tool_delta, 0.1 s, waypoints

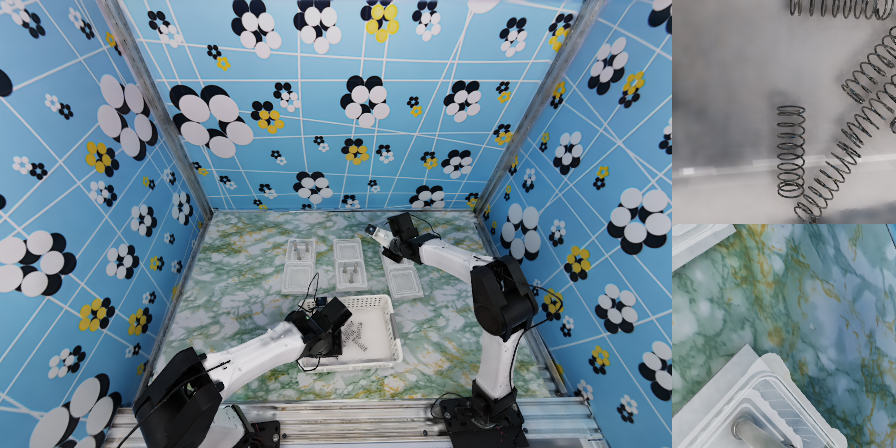R 200 781 596, -7 77 64, 50 -53 69, 15. L -15 808 260, 17 96 21, 98 -18 1, 30. Camera 878, 1 75 66, 100 -1 0

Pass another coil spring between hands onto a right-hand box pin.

R498507501500501547485 L500500500500500500499
